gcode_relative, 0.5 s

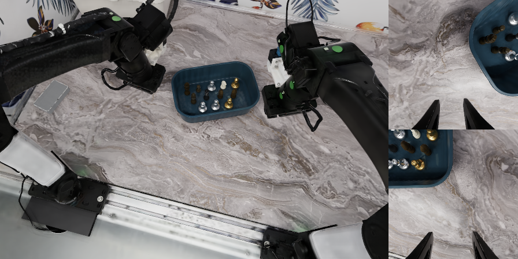R 297 -163 149, 20 7 -98, 41 -91 2, 48. L 296 167 123, 20 0 -98, -15 -99 -3, 32. Camera -49 -50 722, 39 11 -92, 25 -97 -1

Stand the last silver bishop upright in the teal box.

T1 G91 G1 X0.3 Y0.2 Z-0.1 A0.2 B0.0 C-0.1 S49.8
T2 G91 G1 X0.2 Y0.2 Z0.0 A0.0 B0.0 C0.0 S32.5
